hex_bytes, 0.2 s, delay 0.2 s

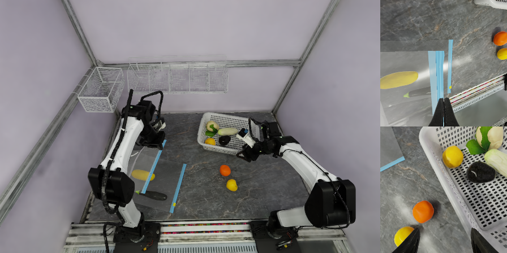R 266 730 446, -53 78 33, 64 11 76, 66. L -136 648 416, 28 96 3, 93 -27 -23, 3. Camera 886, 0 77 64, 100 0 0

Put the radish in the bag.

8839518577F88466D14D4800800800800800800FFF
